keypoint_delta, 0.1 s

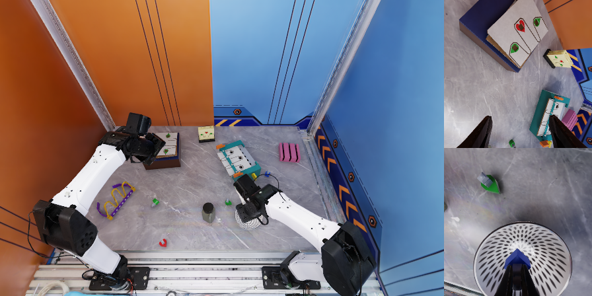R 101 801 347, -9 97 24, 92 -2 40, 9. L -257 644 539, 14 82 56, 57 -53 63, 61. Camera 879, 0 76 65, 100 0 0

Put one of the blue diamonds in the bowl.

R499514501502498507484499499 L500500500503497503498502498
